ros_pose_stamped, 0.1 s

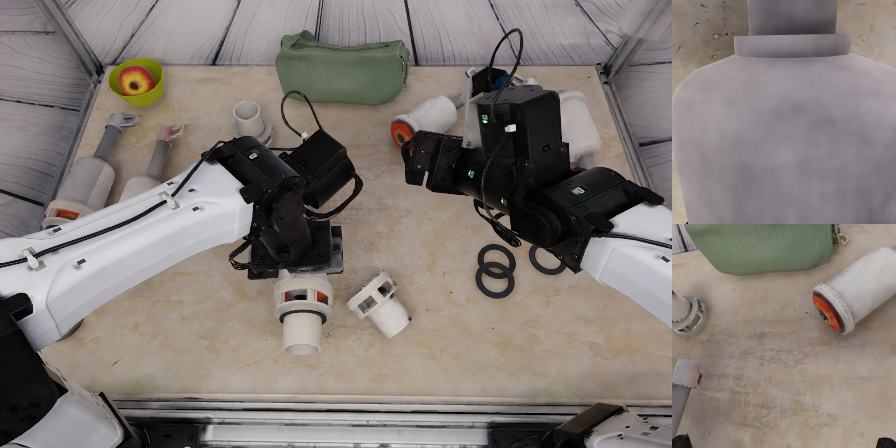R 369 -128 212, 72 31 -62, 11 -94 -33, 85. L 240 60 113, 3 -10 -99, 5 -99 10, 71. Camera 5 1 695, 47 2 -88, 1 -100 -1
right_pose: {position: {x: 0.3687, y: -0.1277, z: 0.2122}, orientation: {x: -0.900, y: 0.018, z: -0.397, w: 0.178}}
right_gripper: {position: 0.0850}
left_pose: {position: {x: 0.2399, y: 0.0599, z: 0.1134}, orientation: {x: 0.998, y: 0.027, z: 0.012, w: 0.052}}
left_gripper: {position: 0.0714}

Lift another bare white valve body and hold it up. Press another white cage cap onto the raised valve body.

right_pose: {position: {x: 0.4009, y: -0.1797, z: 0.1769}, orientation: {x: -0.933, y: 0.088, z: -0.308, w: 0.162}}
right_gripper: {position: 0.0855}
left_pose: {position: {x: 0.2359, y: 0.0630, z: 0.0727}, orientation: {x: 0.999, y: 0.002, z: 0.048, w: 0.006}}
left_gripper: {position: 0.0541}
